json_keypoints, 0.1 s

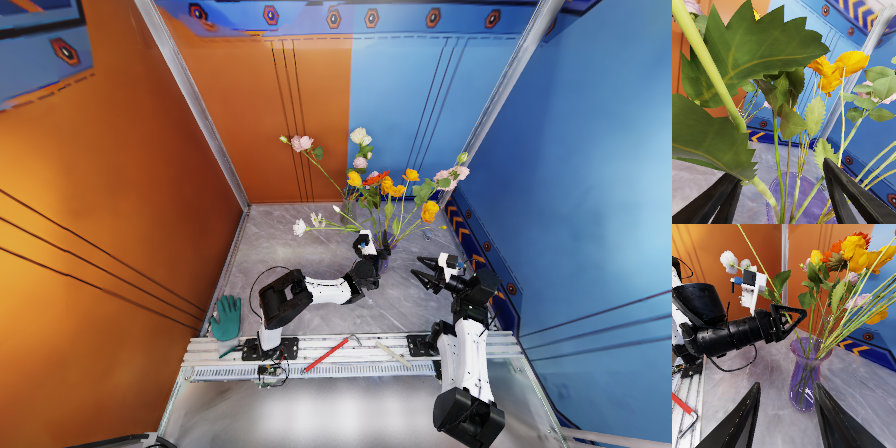R 198 -219 252, 57 82 -1, 82 -57 1, 56. L 317 -83 279, 96 -21 19, -27 -90 34, 79. Camera -133 59 878, 64 -1 -77, -2 -100 -1
{"right": {"points": [129.3, -317.8, 253.7, 167.0, -197.8, 251.7, 229.0, -241.1, 252.1]}, "left": {"points": [202.3, -57.4, 256.6, 304.1, -127.5, 296.1, 330.5, -38.1, 262.7]}}

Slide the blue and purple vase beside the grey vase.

{"right": {"points": [129.4, -317.9, 253.7, 167.0, -197.8, 251.7, 228.9, -240.9, 252.2]}, "left": {"points": [170.5, -42.2, 248.9, 272.0, -113.0, 288.8, 298.9, -22.7, 255.0]}}
